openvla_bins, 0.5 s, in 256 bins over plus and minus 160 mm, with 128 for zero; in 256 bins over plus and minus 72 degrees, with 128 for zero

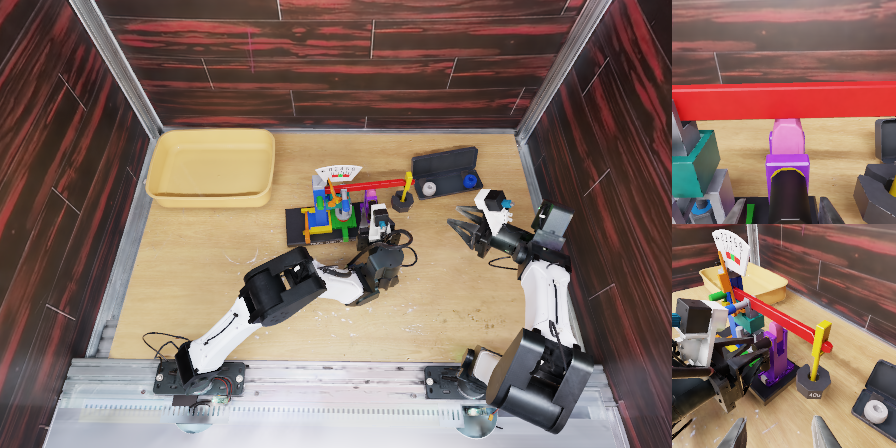R 262 -16 870, -77 -41 49, 61 -69 38, 36. L 90 -30 1003, -13 -86 49, 99 -11 6, 40. Camera 981, -1 -49 -87

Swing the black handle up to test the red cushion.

128 128 128 128 128 128 97 128 128 128 128 128 128 108
